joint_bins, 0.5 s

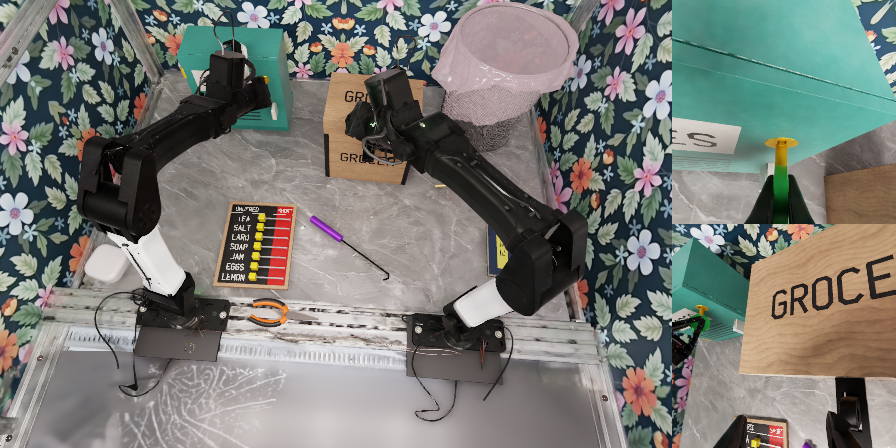R joints 37 83 78 -33 5 47, 354 -60 262, 67 38 -64, 0 -86 -51, 49. L joints -15 99 73 -5 -2 -26, 501 179 198, 83 -18 -53, 1 -94 34, 8. Camera -197 -49 878, 46 3 -89, 7 -100 0

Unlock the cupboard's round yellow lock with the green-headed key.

142 136 142 88 155 122 130 142 127 104 175 170 75 0
